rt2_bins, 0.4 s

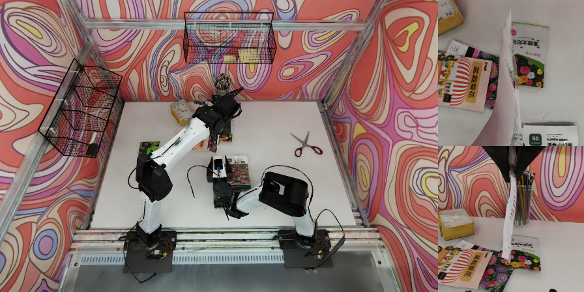R 285 33 150, 100 3 2, 3 -100 5, 52. L 400 38 221, 59 -1 -81, 3 -100 3, 5. Camera -192 39 985, 54 -1 -84, -1 -100 0

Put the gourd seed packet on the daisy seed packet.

0 159 130 128 127 128 128 149 128 128 128 128 128 128 255
